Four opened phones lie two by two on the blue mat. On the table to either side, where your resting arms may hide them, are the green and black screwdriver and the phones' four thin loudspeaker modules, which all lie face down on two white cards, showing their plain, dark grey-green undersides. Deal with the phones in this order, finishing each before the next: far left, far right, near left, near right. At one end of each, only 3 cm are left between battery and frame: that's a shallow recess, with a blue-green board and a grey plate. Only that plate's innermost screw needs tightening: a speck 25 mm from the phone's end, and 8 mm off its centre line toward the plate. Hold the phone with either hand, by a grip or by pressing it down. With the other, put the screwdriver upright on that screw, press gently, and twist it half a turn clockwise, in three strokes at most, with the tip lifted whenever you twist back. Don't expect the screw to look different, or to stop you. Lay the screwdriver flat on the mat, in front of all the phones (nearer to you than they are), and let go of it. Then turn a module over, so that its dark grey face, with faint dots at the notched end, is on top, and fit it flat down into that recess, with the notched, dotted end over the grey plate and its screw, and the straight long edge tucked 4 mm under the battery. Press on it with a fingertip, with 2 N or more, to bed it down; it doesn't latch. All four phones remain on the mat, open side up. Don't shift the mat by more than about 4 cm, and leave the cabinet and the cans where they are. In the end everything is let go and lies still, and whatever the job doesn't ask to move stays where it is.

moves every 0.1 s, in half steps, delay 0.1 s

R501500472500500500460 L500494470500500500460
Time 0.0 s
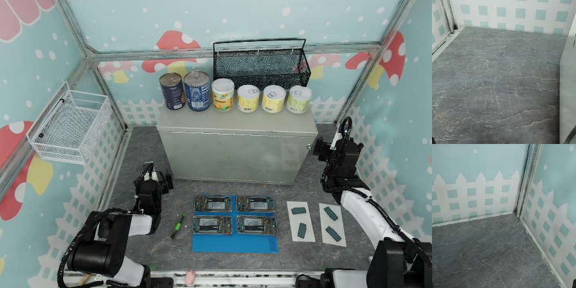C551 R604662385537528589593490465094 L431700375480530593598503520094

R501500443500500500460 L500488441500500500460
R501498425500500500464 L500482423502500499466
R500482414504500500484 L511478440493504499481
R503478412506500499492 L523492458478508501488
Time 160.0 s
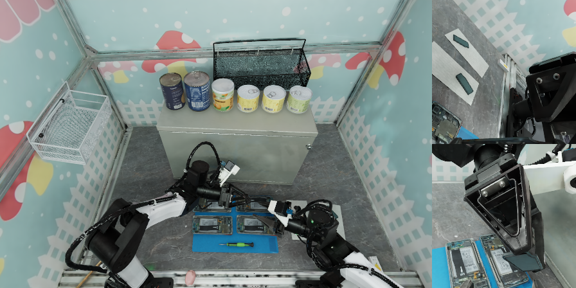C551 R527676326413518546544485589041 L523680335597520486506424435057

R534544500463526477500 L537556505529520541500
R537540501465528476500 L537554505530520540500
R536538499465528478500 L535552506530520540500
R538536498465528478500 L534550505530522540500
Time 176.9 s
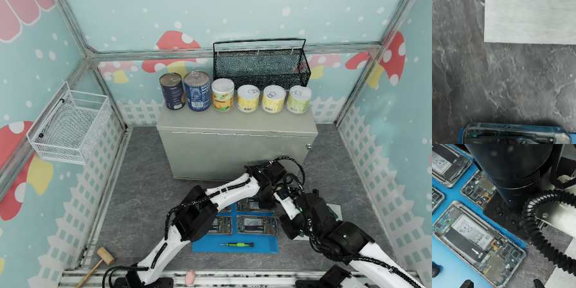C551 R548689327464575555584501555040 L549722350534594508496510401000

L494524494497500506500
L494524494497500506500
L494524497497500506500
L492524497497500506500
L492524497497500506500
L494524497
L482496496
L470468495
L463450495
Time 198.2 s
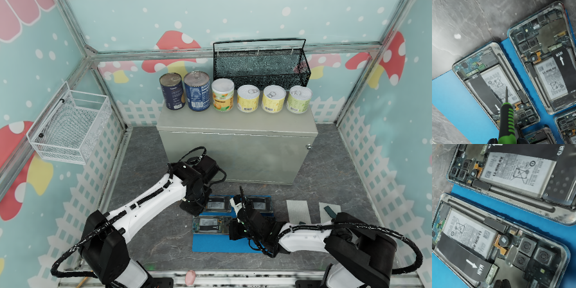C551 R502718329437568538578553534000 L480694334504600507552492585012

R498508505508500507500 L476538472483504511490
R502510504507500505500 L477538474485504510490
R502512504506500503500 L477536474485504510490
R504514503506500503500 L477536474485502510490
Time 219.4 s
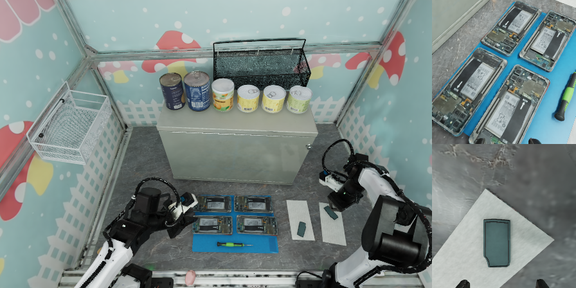C551 R609713343500600499589500546045 L475689325570562537546501411027

R495544498
R496538502
R496534502
R495532498
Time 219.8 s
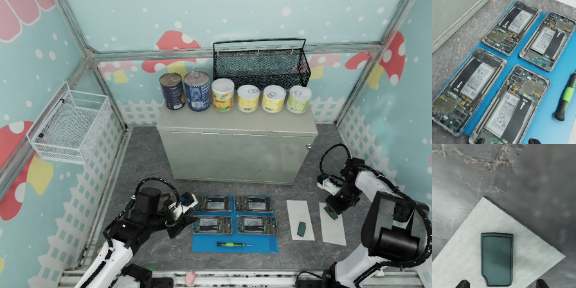C551 R610719343500600499589500546045 L475689325570562537546501411027

R494526497
R493526495
R492526493
R491526491
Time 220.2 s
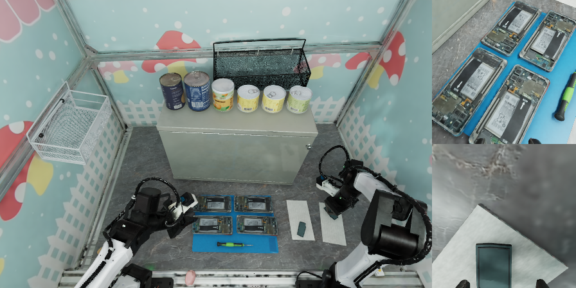C551 R610722343501600500589499546045 L475689325570562537546501411027

R493524490
R492520493
R492516493
R492514493
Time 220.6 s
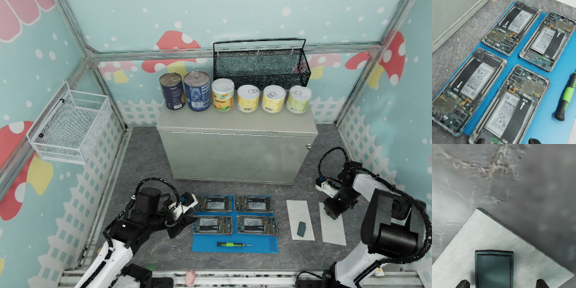C551 R610723343501600500589499546045 L475689325570562537546501411027

R491512491
R491512491
R490512489
R494510492
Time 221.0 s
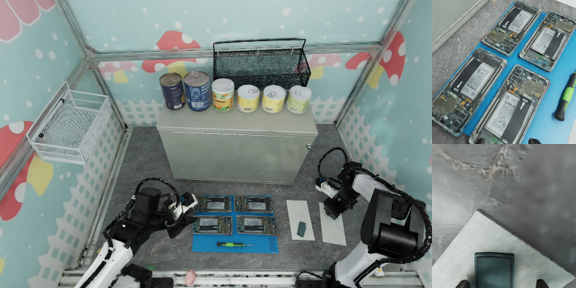C551 R609724343501600500588499547045 L475689325570562537546501411027

R495504496
hold
hold
hold
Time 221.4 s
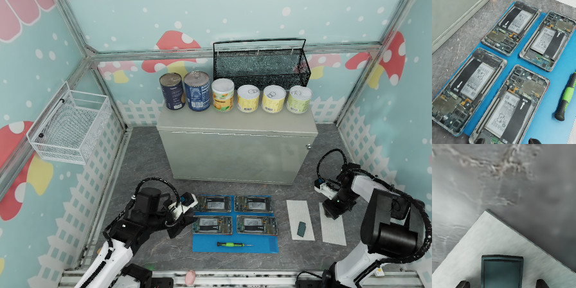C551 R609725342501600500588500547045 L475689325570562537546501411027

hold
R500500500
R500502500
hold
R500504500
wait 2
R499504498
R499504498
R499504498
R499504498
R499504498
R499504498
R499504498498500501495
R499504498498500501495
R499504498500500500493
R499504498500500500493
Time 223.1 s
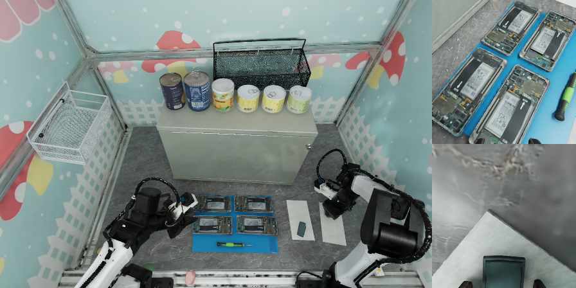C551 R609725342500600500588500547041 L475689325570562537546501411027

R499504498500500500493
R501504497500500500493
R502504499500500500493
R502504499500500500493
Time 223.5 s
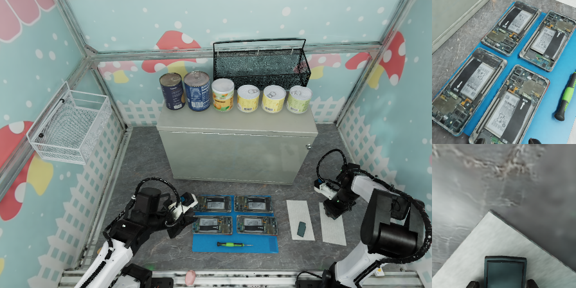C551 R608725342500600500588500547032 L475689325570562537546501411027

R502504499500500500493
R502504499499500498493
R502504499500500500493
R502504499500500500495
